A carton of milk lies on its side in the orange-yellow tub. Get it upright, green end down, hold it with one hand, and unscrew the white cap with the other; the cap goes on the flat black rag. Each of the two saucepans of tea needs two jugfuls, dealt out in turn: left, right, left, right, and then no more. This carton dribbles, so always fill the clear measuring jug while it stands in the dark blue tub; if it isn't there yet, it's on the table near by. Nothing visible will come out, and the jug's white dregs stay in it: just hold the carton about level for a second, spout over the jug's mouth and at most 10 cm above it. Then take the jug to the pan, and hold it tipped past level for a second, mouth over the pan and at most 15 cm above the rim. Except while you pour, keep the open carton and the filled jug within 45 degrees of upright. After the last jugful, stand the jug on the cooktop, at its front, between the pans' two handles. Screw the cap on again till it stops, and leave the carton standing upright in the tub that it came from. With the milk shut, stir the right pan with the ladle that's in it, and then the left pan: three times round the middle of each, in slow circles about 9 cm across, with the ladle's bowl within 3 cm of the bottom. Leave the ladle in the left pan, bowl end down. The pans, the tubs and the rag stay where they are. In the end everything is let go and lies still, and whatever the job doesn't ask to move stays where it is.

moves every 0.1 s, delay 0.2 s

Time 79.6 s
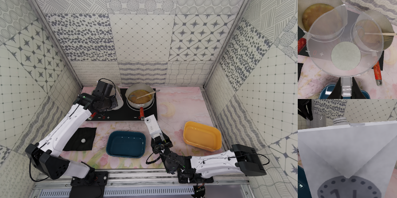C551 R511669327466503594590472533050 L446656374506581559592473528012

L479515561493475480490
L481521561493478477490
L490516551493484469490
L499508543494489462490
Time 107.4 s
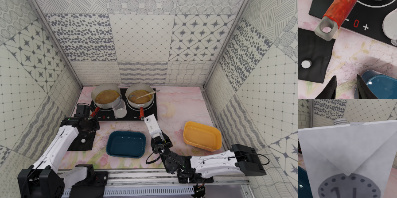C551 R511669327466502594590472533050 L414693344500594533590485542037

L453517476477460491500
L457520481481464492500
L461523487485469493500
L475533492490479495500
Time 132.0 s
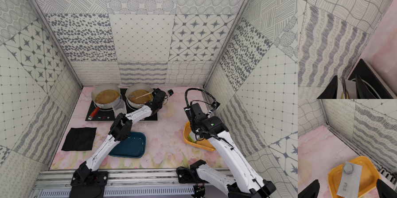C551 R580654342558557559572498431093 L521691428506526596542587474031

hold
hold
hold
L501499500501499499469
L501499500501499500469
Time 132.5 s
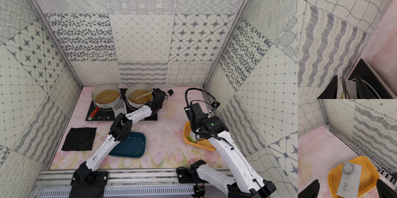C551 R580653342558557559572498431093 L521691428506526596542587474031

L501499500501500499488
L500506499
L500505499
L500505499
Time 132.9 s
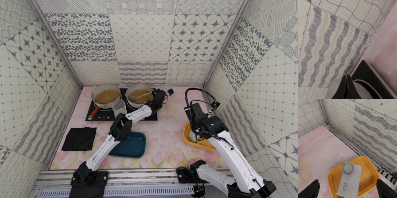C551 R580653342558557559572498431093 L521690428506524597543587475004

L498497499500500496497
L497488500501500490497
L493471498502501482497
L491455496503503475497
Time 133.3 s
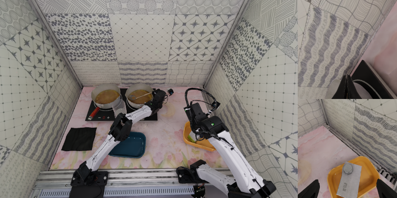C551 R580653342558557559572498431093 L521690428506523597545586477004

L488439491506505468497
L487427488509506461497
L486426483511509459497
L488427479512511459497
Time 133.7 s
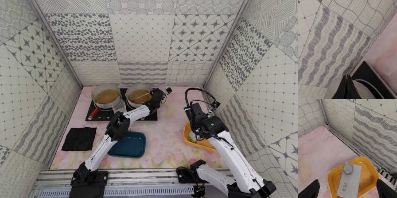C551 R580653342558557559572498431093 L517683426512521597556579476004

L478439480509510466497
L469450482507508472497
L475462489505505479497
L485470495504503485497
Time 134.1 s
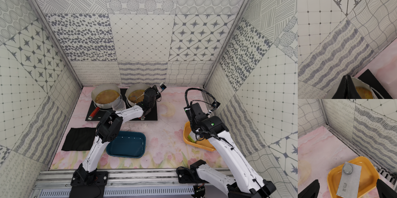C551 R580653342558557559572498431093 L511671420523510597574563476004

L495477498503502490497
L499481496502502493497
L499482496502502494497
L498482496502502494497
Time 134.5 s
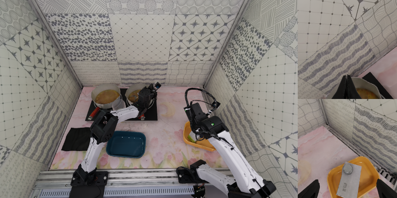C551 R580653342558557559572498431093 L507667420524506597578558477004

L498483496502502494497
L498485498501501496497
L498488499
L498490500
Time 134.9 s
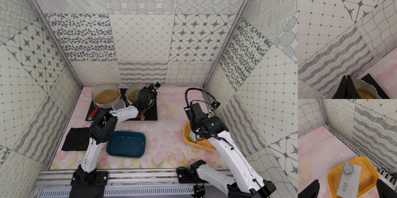C551 R580653342558557559572498431093 L508665418527505596581554475004

L497492501
L498493501
L498494501
L498496501
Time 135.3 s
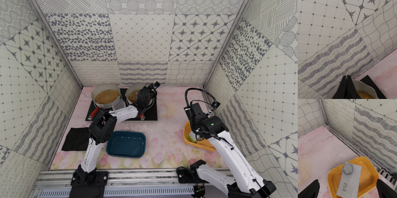C551 R580653342558557559572498431093 L507664418527504596581552475004

L499497501
L499497501
L499497501
L499497501
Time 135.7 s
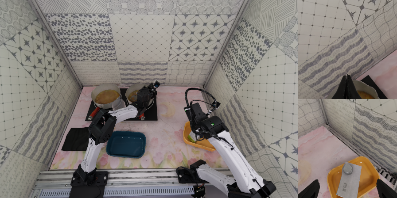C551 R580653342558557559572498431093 L507664418527504596581553475004

L500496501
L500496501
L500497500
hold
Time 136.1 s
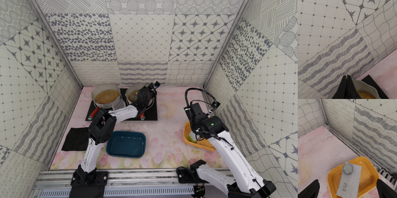C551 R580653342558557559572498431093 L507663419527504596581554475004

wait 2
L502502506
L503505511500501500497
L507506520
L511515527498501500497
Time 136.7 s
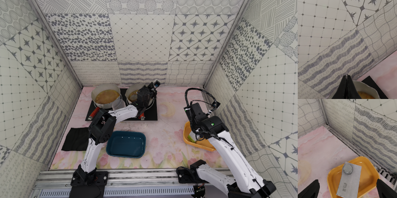C551 R580653342558557559572498431093 L507661419527502596581553476004

L518528529495501501497
L524541527492502502497
L527544521490502501497
L528540516490502499497
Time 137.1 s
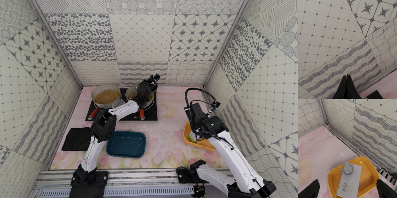C551 R580653342558557559572498431093 L509653427525496597584551481004

L529533508491502497497
L528529503492501495497
L528529495493501495497
L529530489493501495497
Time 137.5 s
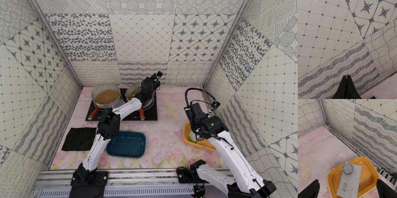C551 R580653342558557559572498431093 L513652432525497597586546479004

L525532484493501496497
L521530481494501496497
L514528477495500497497
L507524473496500497497
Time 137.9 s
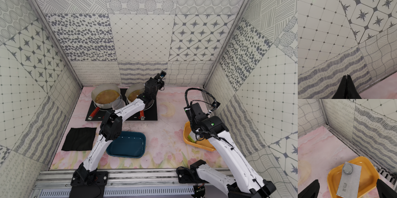C551 R580653342558557559572498431093 L520652427526497596589541477004

L500509469499500497497
L495493467502500495497
L490489469503500495497
L488495471503500497497
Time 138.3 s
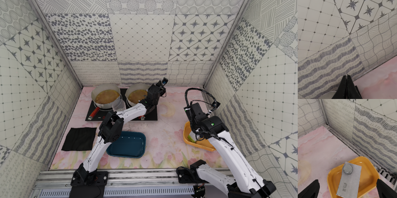C551 R580653342558557559572498431093 L521660418527503596587542475004

L487504476503501500497
L486511480502501503497
L486513487502501505497
L485513492502501506497
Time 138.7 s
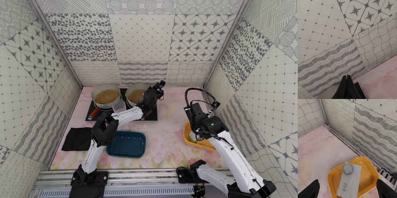C551 R580653342558557559572498431093 L516658411527501596587542476004

L485512499502502507497
L485513505502502507497
L486513513502502507497
L489515517501502507497
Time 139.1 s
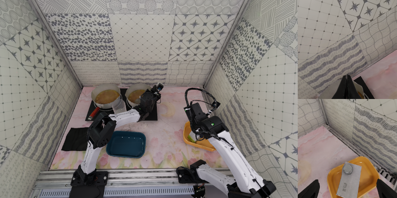C551 R580653342558557559572498431093 L511660409527501596584548476004

L495517520500503506497
L501519524499503506497
L508520528498503504497
L514529531496503505497
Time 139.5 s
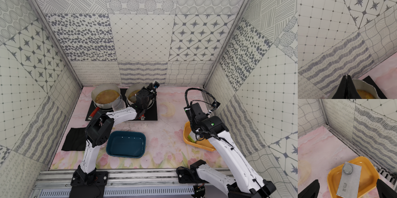C551 R580653342558557559572498431093 L505658415525499597583551479004

L519538531494503505497
L522541530492502505497
L524539526492502503497
L525534522492502501497
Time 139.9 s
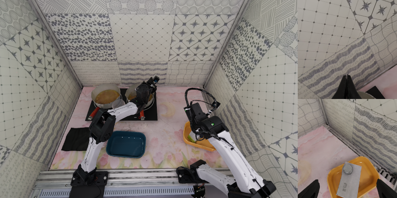C551 R580653342558557559572498431093 L507655425525497597584551480004

L526531516492502498497
L528530512492502497497
L528531504492501496497
L528532499492501495497
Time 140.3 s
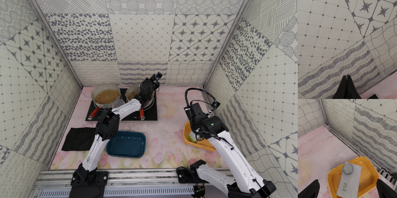C551 R580653342558557559572498431093 L512653431525496597585548480004

L529532490492501495497
L528531486493501495497
L522530481493501496497
L516528478494500496497
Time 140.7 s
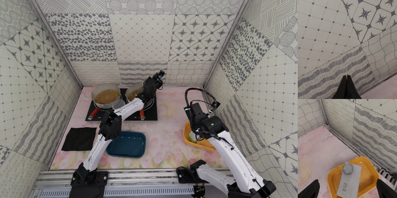C551 R580653342558557559572498431093 L518651428526496597588542478004

L508527474495500498497
L503515470497500497497
L498501472500500496497
L497493475501500496497
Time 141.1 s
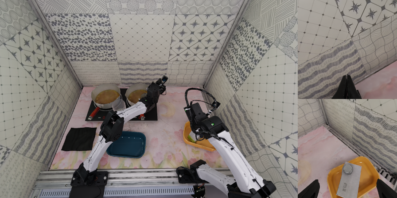C551 R580653342558557559572498431093 L522661421526503596587542475004

L498497484501500496497
L500503491
L502508495
L503511496
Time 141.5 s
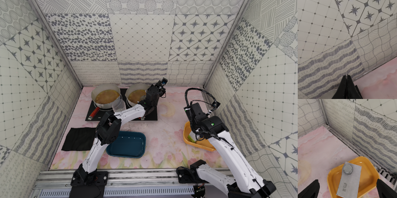C551 R580653342558557559572498431093 L520656416526500596588540476004

L504511496
L504511496
L504509496
L503507497
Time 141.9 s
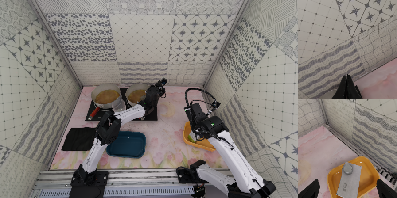C551 R580653342558557559572498431093 L520657416526501597588540476004

L502504498
hold
hold
hold
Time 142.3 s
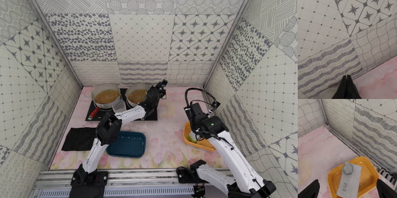C551 R580653342558557559572498431093 L521658415527501596589539475004

L500502501
L500502501
L500502501
L500502501
L500502501
L500502501
L500502501
L497501496
L494499491501500501497
L488500485502500502497
L484496481503500503497
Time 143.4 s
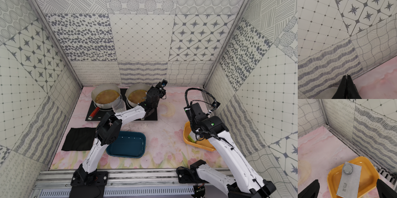C551 R580653342558557559572498431093 L521660414527501596588539475004

L482498483503501505497
L482500487503501506497
L482502495503501507497
L482503501503501508497
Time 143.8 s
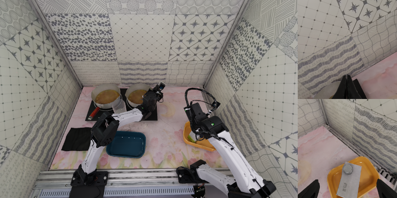C551 R580653342558557559572498431093 L515661409527501596587543475004

L483504509502501508497
L481504516502501508497
L485504521501501507497
L490505523501502507497
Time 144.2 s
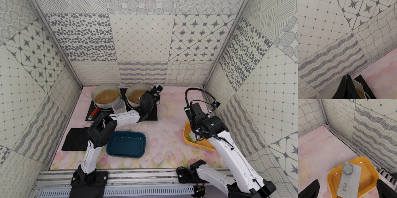C551 R580653342558557559572498431093 L510663410527501596584549476004

L498507527500502506497
L505508531499503506497
L511513533498502505497
L513518532496502505497
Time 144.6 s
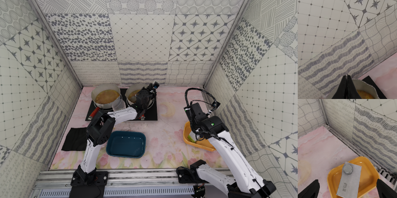C551 R580653342558557559572498431093 L506661417526499597583551478004

L517518530495502503497
L519516527495502502497
L521512522495501500497
L522510518495501498497
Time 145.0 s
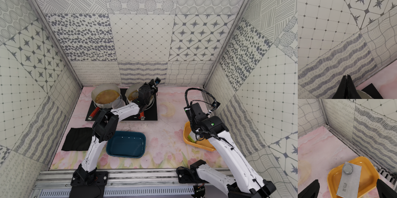C551 R580653342558557559572498431093 L510661426526500597583551478004

L522509511495501496497
L522509506495500495497
L522509497495500495497
L523508491496500495497
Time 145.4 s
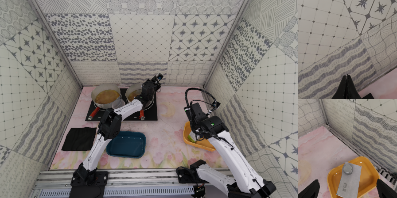C551 R580653342558557559572498431093 L514657431526499597586546478004

L520508484496500495497
L516506482497500495497
L508506478498500496497
L502503474498499497497
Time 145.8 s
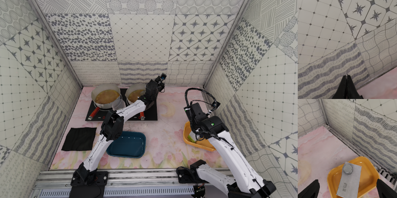C551 R580653342558557559572498431093 L521657427527499596588540476004

L495492471501499497497
L492490470500499497497
L488491471501499498497
L485492473502499500497
